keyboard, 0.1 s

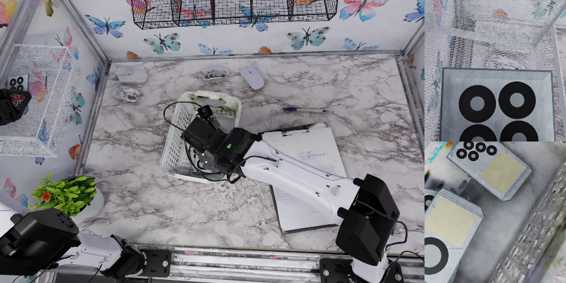R -54 693 302, -13 86 50, 93 -7 36, 75. L -499 474 347, 9 61 78, 99 -13 -1, 57. Camera 854, -10 90 42, 99 11 0

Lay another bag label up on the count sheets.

R> a13 f7 s6 k3 e2 l1 L> d1 f2 x12
